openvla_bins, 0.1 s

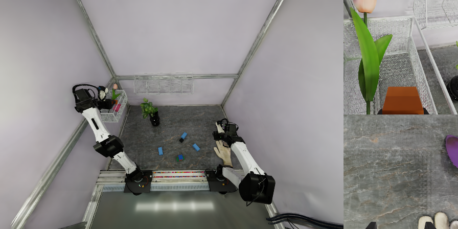R 373 163 846, -6 1 100, 100 -8 6, 47. L -443 -94 746, 16 -29 94, 98 12 -14, 31. Camera 900, 0 -63 -78

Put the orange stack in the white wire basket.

128 128 128 128 128 128 131 128 129 130 127 128 128 47
